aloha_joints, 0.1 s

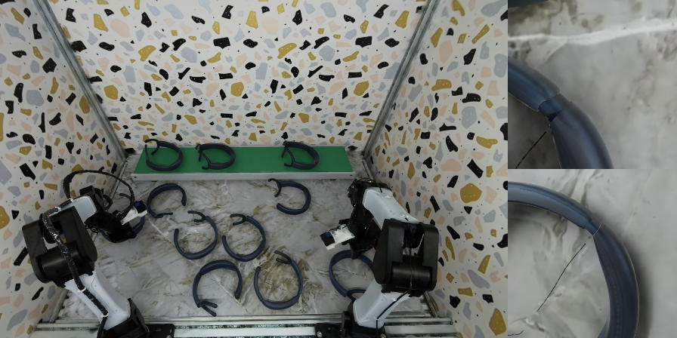R joints -7 97 68 -76 0 -113, 231 -340 79, -25 4 -97, 94 25 -23, 54. L joints 28 107 68 -49 17 77, 319 419 29, 19 -26 -95, -76 -65 3, 20. Camera -144 -25 876, 68 0 -74, -1 -100 0
[0.487, 1.875, 1.189, -0.857, 0.296, 1.340, 0.22, -0.128, 1.697, 1.185, -1.326, -0.003, -1.972, 0.58]

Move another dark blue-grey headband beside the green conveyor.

[0.489, 1.875, 1.180, -0.832, 0.297, 1.341, 0.43, -0.111, 1.735, 1.019, -1.056, -0.006, -1.944, 0.58]
